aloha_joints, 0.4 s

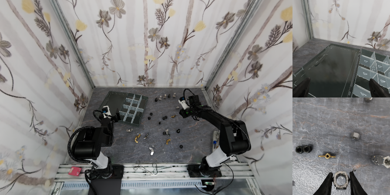R joints 8 94 59 -25 -8 -14, 388 -225 94, 47 21 -86, 40 -91 0, 26. L joints 1 91 14 68 -6 -8, 377 323 132, 98 10 -16, 12 -98 12, 93. Camera -125 80 907, 63 -2 -77, -1 -100 2
[0.024, 1.596, 0.246, 1.186, -0.113, -0.144, 1.00, 0.135, 1.639, 1.028, -0.430, -0.144, -0.243, 0.28]

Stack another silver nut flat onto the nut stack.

[0.024, 1.596, 0.246, 1.186, -0.113, -0.144, 1.00, 0.089, 1.600, 0.730, 0.276, -0.096, -0.064, 0.00]
